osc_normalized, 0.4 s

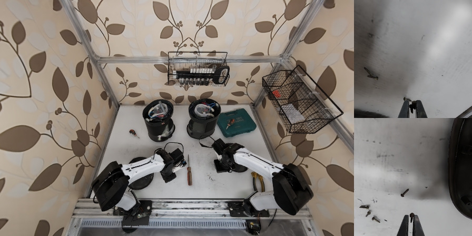R 193 -187 41, 0 0 -100, 15 -99 0, 3. L 156 124 41, 0 1 -100, -87 -49 0, 7. Camera -97 55 909, 61 2 -79, 1 -100 -2

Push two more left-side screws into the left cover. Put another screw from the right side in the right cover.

[0.190, -0.152, 0.043, 0.000, -0.002, -0.143, 1.00, -0.045, 0.290, 0.031, 0.002, -0.001, 0.178, 0.95]
